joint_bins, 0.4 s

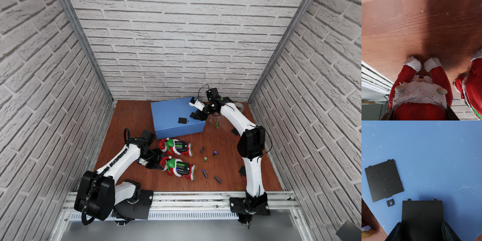R joints 25 131 124 -53 -25 -36, 480 -6 156, 24 56 -79, 92 -39 0, 46. L joints -13 66 38 -55 33 -102, 160 171 92, -2 -56 -83, 100 -5 0, 48. Camera -135 83 886, 61 1 -79, 7 -100 4

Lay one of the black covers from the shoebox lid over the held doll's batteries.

136 91 68 154 126 131 115 128 128 128 128 128 128 117
